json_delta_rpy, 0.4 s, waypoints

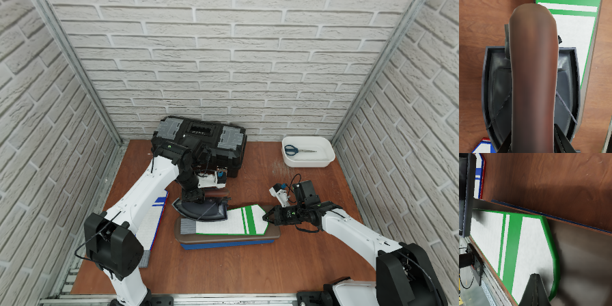R 261 -121 96, 17 71 -68, 24 -70 -67, 0. L 306 118 189, -4 -28 -96, -99 -11 8, 27. Camera -44 44 864, 63 -4 -78, -3 -100 2

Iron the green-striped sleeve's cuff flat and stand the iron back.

{"right": {"position": {"x": -4.2, "y": -6.1, "z": -9.8}, "rotation": {"roll": -2.7, "pitch": 1.8, "yaw": -0.7}}, "left": {"position": {"x": -52.1, "y": -80.8, "z": 28.5}, "rotation": {"roll": -10.2, "pitch": -5.2, "yaw": -0.4}, "grip": 0.00}}
